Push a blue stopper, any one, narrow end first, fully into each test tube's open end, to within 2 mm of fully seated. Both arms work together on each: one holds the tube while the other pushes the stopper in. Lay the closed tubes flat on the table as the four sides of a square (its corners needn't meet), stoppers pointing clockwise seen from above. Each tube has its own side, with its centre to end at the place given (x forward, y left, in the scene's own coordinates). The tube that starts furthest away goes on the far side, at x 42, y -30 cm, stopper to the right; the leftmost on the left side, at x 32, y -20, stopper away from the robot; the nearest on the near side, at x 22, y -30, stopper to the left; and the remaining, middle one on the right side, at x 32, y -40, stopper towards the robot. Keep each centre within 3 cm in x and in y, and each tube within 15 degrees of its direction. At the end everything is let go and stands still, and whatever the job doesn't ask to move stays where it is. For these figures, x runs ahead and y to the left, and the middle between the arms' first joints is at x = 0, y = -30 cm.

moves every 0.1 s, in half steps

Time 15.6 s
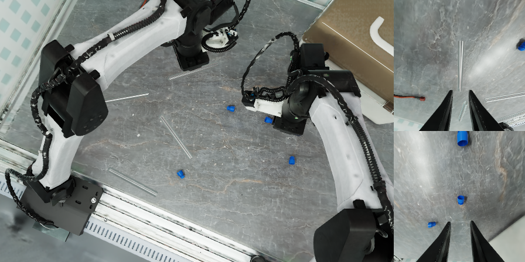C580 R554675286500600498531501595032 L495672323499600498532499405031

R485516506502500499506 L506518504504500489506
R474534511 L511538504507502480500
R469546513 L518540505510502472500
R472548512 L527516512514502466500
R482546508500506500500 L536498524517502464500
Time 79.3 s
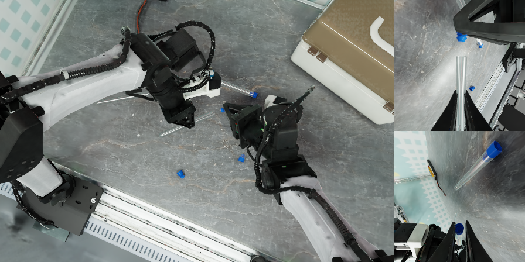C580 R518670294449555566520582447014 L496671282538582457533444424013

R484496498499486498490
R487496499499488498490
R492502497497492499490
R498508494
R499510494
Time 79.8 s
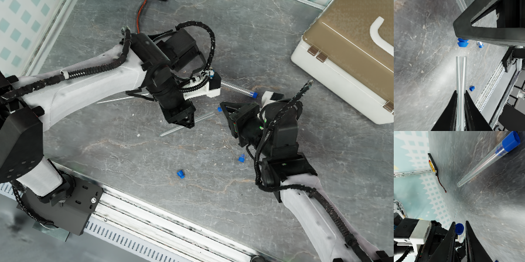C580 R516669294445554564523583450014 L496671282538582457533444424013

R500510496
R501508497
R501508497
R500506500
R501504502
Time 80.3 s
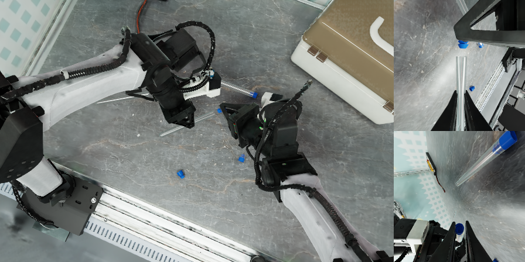C580 R516669293445555563524582448014 L496671282538582457533444424013

hold
R501504502
R500506500
R502506499
R502506499
R502506499
R500506500
R500504500
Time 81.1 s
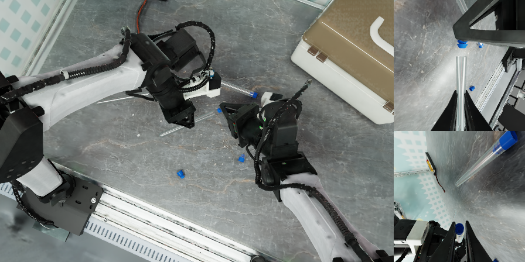C580 R516669293445555563524582448014 L496671282538582457533444424013

hold
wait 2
R492500497
R484500494500496500490
R476500491
R474500490500494500490
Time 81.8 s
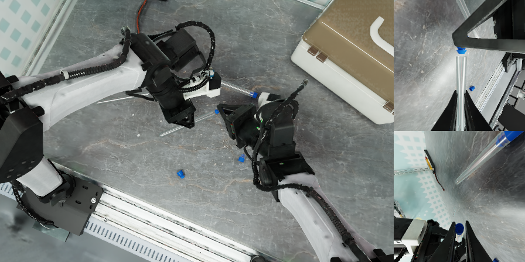C580 R514670293444556561525582448014 L496671282538582457533444424013

R479500492
R482498493
R485498496501496502490
R488498497
R481496491501494502490 L509498505502500495490
R472496486500490504490 L516494511505500491490
R459496476497484508490 L531488521510500483490
R448496466496478511490 L544482531513502475490
R439496461493474514490 L555476537518502471490
R439496461493474514490 L555476537518502471490
R434494454494472516490 L561472541520502465490
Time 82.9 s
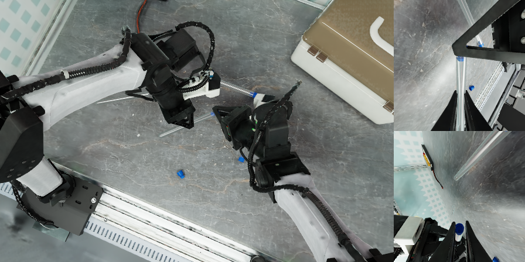C580 R512670291443556560526582448014 L495671282538582456533444424013

R428494450492468517490 L567468545523502462490
R429494448490468517490 L571464548525502461490
R426494445490466517490 L574462551526502458490
R422494440489464520490 L579460553527502456490
R417492438489462520490 L583456556528502453490
R412492433487460521490 L587454560529502451490
R412492433488460523490 L589454560529502451490
R412494433487460521490 L589454560529502451490
R412492433487460521490 L589454560529502451490
R412492433488460523490 L589454560529502451490
R412492433487460521490 L589454560529502451490
R412492433487460521490 L589454560529502451490
R412492433487460521490 L587454560529502451490
R412492433487460521490 L589454560529502451490
R412492433487460521490 L589454560529502451490
R436494452492470517490 L565466544524502464490
R458496468496480511490 L543478529516502478490
R480496485498490505490 L519488514508502488490
R501496502502502499490 L497500499500500500490
L497500499500500500521
L497500499500500500521
L497500499500500500517
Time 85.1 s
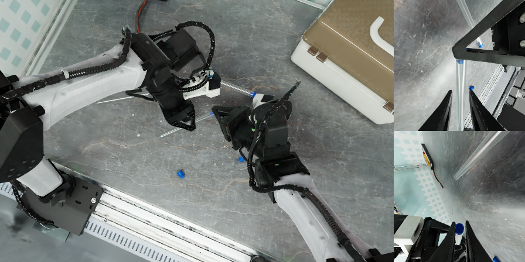C580 R511670291442556560526582448014 L496671282538581457533444424032

hold
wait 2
L496494502
L493490505
R500496500497496499490 L486478513
R497496499494494496490 L480466519
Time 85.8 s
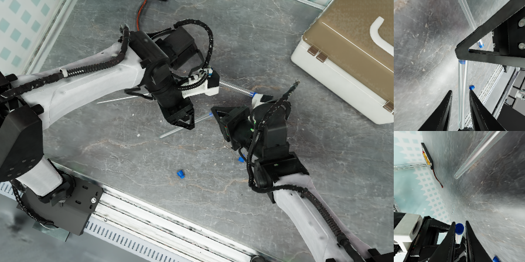C580 R511670291442556559526581448014 L495670284539581457534444425033

R493496494486484488490 L468456527504506500500
R489498490479476483490 L454454529508508503500
R488504481472468475490 L437464530512512508500
R487518469464462472490 L419474530518516512500
R487534455458460468490 L409484531522518516500
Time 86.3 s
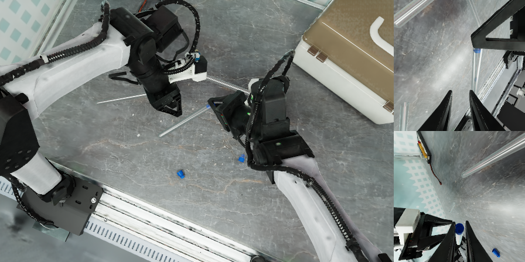C580 R509664295443566548542574448014 L486665291535584459535447423033

R490542446456460464490 L405486532527522517500
R495542443462468473490 L429488522523518514500
R499538446466470471490 L427492523523520514500
R500534450466468467490 L419496524524520516500
R503528462473476472490 L430496519520516515500
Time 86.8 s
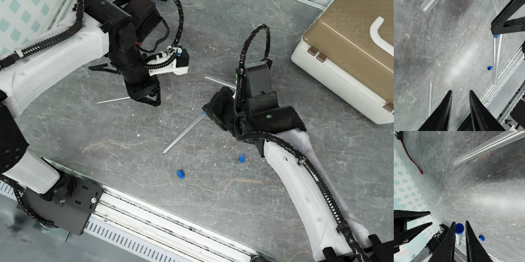C580 R505666291448581526563557448014 L473665298527591467532460414033

R500524461474472470490 L422498521521516517500
R506526454472470466490 L417500520521518519500
R506524463477476471490 L428500516518514516500
R507524460478474468490 L421500519520514515500
R510524457475472463490 L418500522522518516500
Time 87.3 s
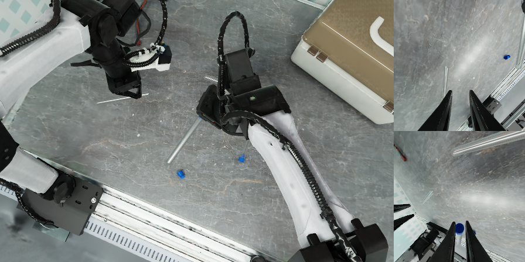C580 R503666289459590513579543456014 L461666303518595475530471409033

R509520466478476470490 L431498517519516514500
R510520463479474466490 L429498526522516515500
R513520455477472462490 L424500531525516518500
R514520461479476467490 L436500523522514515500
R511520460480474465490 L429500528522514516500
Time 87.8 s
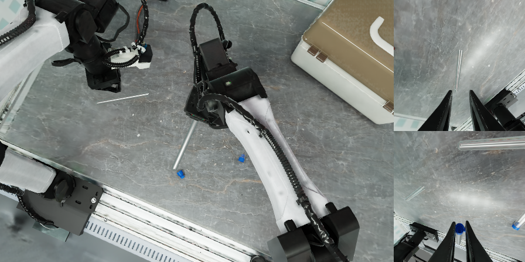C580 R501666288473596505591527468014 L449666308510598484527482405033

R517518458481470460490 L425500533524516516500
R515516463483466455490 L421502534524516516500
R514514461486464452490 L425500533524514516500
R517514458487462449490 L446496526521514513500
R521514458486462447490 L460496519518514512500
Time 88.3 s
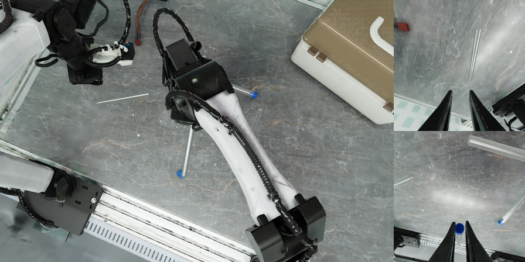C580 R498666286494600502599506488014 L437667313503600494523493403033

R522516460488460451490 L472494512515510509500
R525516461487460455490 L481494506509508507500
R525518461484456463490 L486494502507506506500
R520518465481452471490 L487494501506504504500
R514522468479448476490 L489494500506504504500
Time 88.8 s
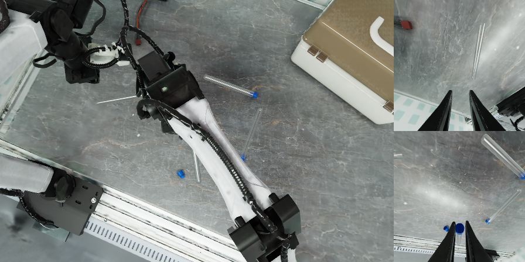C580 R496667283511599503598488515014 L436668314501600496520496402033

R509524466476446480490 L489494500506502504500
R506524465474444481490 L491494499504502505500
R504522463474442481490 L494496501
R504522463476442480490
R506522463476442480490
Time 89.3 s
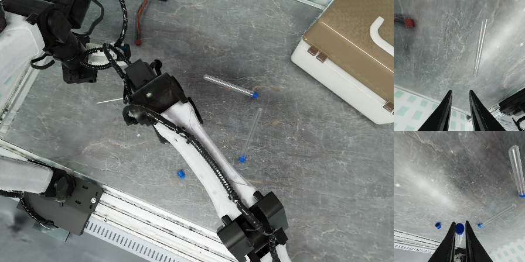C580 R493670280517599501587485547014 L434667314499600499519499402033

R505522465475444478490
R505522467477444477490
R507522466477444477490
R510522463476442475490
R508524464478444475490
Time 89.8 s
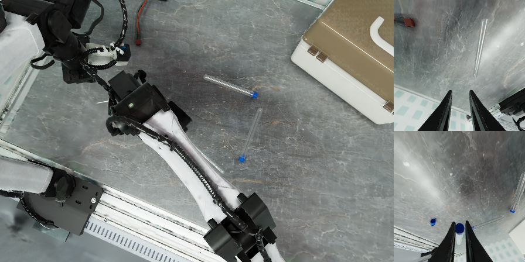C580 R488672278523597503564483575014 L434667314499600499519499402033

R509528466479444472490
R513530470481456476490
R519532474482470479490
R525534478485480480490
R526536480486486482490
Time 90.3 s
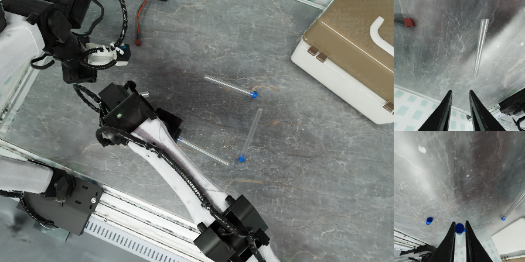C580 R487675276528596506545482587014 L434667314499600499519499402033

R522534480487488484490
R518532481487488486490
R520528481487492486490
R520524481487494486490
R522520480487496486490
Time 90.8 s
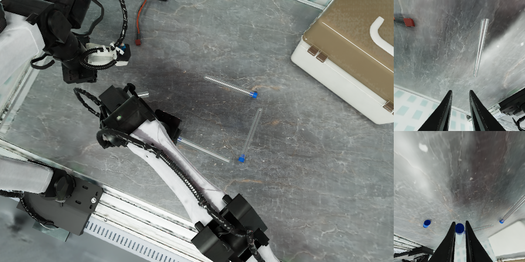C580 R486677276529596507541481589014 L434667314499600499519499402033

R524520479487498486490
R524520479487498486490
R524520479487498486490
R522518480488498488490
R518510481489500490490
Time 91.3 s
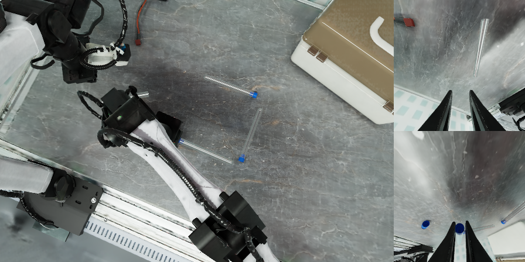C580 R488679274533594504539483590014 L434667314499600499519499402033

R512502488493500494490
R506496493
R500494500
R498494501
R499496503
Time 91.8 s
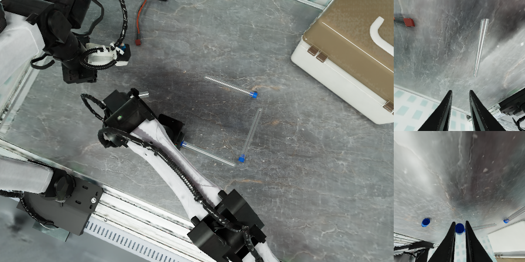C580 R490680273535594501538484591014 L434667314499600499519499402033

R497496503
R497496503
R497496503
R497496503
R497496503
R497496503
R497496503
R497496503
R497496503
R499496503
hold
R498510501
R498520501
R500526500
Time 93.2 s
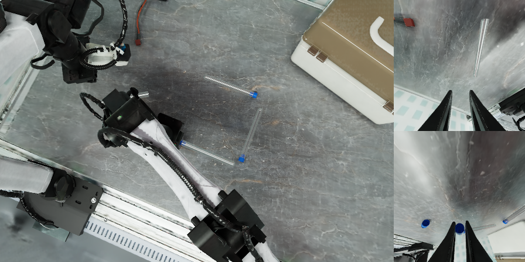C580 R489680273534594502539484591014 L434667314499600499519499402033

R503530497
R501530497
R499526498
R499526498
R502530495
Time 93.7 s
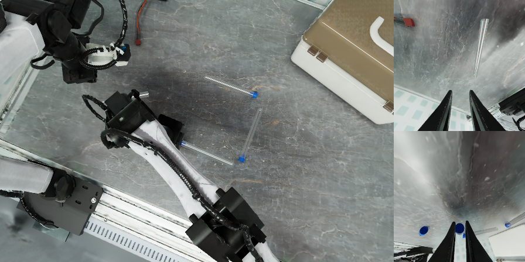C580 R489684274534594503539483591014 L434667314499600499519499402033

R504526494
R502520495
R503516497
R502514495
R502514495
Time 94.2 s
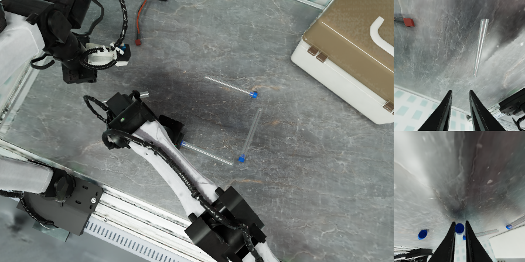C580 R489685274533594503539483591014 L434667314499600499519499402033

R504514494
R504512494
R504510494
R501508497
R501506497
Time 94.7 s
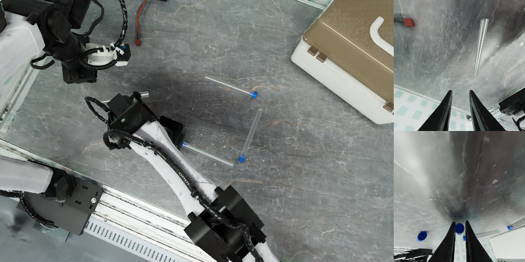C580 R489686273534594502539484591014 L434667314499600499519499402033

R499504498
R499504498
R501504497
R499504498
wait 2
R500500500500498500518
R500498500500498500518
R500498500502498499515
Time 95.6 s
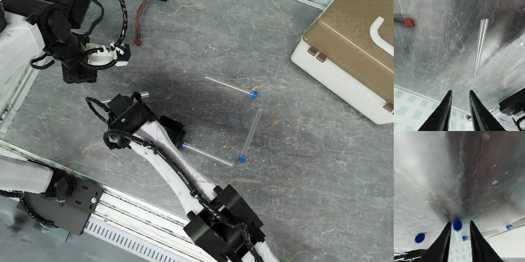C580 R490687274535593503538482591030 L434667314499600499519499402033

R498500496
R498500494
R498500494
R498484496501500502500
R498470496502500504500
R498440494506502508500
R499412492509502511500
R498406494512504512500
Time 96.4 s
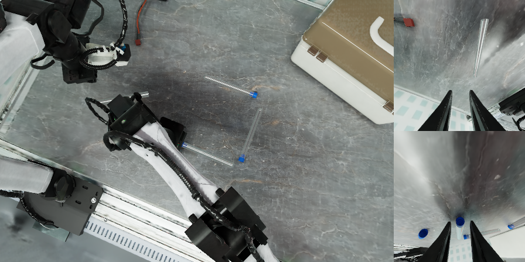C580 R490684272533594503538484591030 L434667314499600499519499402033

R499404483512514517500
R506416469509524520500
R512440447505536522500 L510504493
R510456441505546526500 L519508489
R501464443509550531500 L541518478
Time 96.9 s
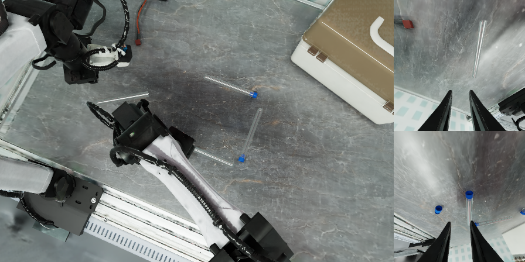C580 R493675262526596497553488584030 L436667313499600498518498402033

R495470448511552535500 L561528469
R485470471513542529500 L551524476
R482470477515540529500 L551524482506494498500
R483474481516538528500 L546524486506490498500
R491476474513538525500 L548524486506492498500
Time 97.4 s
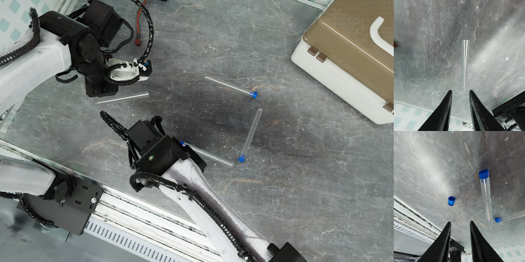C580 R495675251514599493572495569030 L446672307498600497516497401033

R488482481515534524500 L541520489504492498500
R483488492516530521500 L528516494504492498500
R485496496514526518500 L519516498502492499500
R483494501513522516500 L514514498502494499500
R482486510513516516500 L511512500
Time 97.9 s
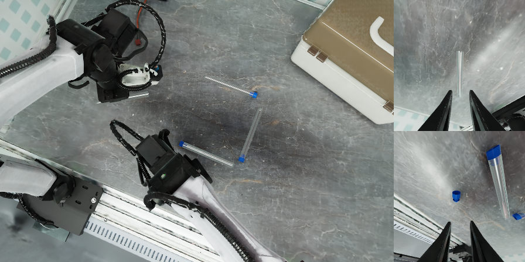C580 R496678245507600493582498558030 L451673305499600498518498402033

R483484516513512514500 L506510499
R486484517512508512500 L503508501
R487490516511506510500 L501508502
R490492513510506509500 L501508502
R491490515512506508500 L501508502
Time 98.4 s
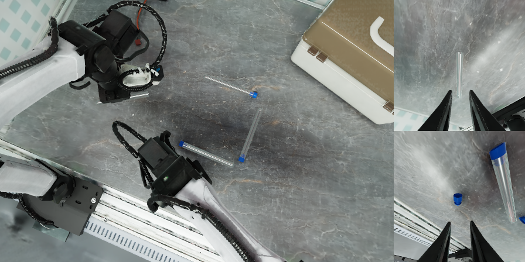C580 R495680245504600494583500556030 L452674305499600498519498402033

R489486516512506508500 L501506502
R489482516512506508500 L501504502
R489478516510504509500
R491476515509504507500
R491476515509504507500
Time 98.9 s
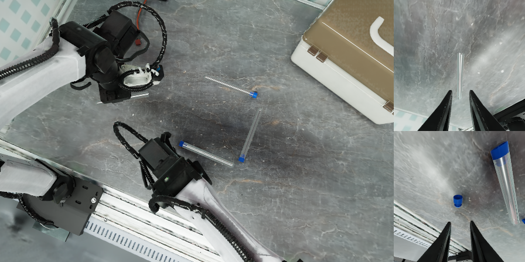C580 R495681245503600495584500555030 L452674305499600499519499402033

R492476517509504507500
R491478515509504507500
R495484513509502505500
R498490510
R498498505
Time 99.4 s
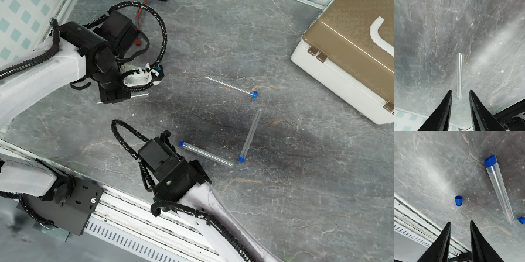C580 R494678246500600499584501554030 L452674305499600498519499402033

hold
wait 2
R497506508499500498506 L498506501500500496500
R491510515499500498506 L496514500502500490500
R482522529 L494526502505502481500
R478534534 L496528506508504473500
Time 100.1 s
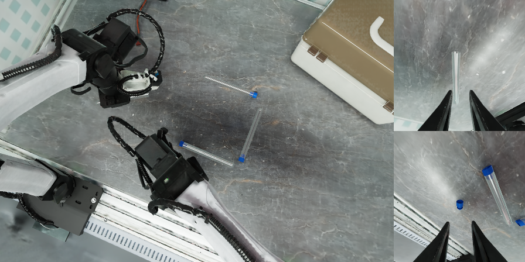C580 R491678249498600500584501554035 L450680302501600496520495402033

R482542529496496495500 L503516516511504469500
R489542520496496495500 L512508523515506469500
R494538516 L517504525515506474500
R496534515 L516506521514506477500
R496534515 L513504520513504479500
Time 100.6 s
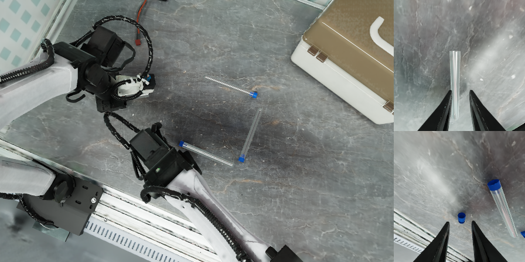C580 R488683252499600500584501554035 L449686302512599497519495402033

R497532512 L511500521512504482500
R499530509 L511500519512504486500
R501530508 L511500519510504489500
R502530506 L509504516507502491500
R506530504497496497500 L508500514506502493500
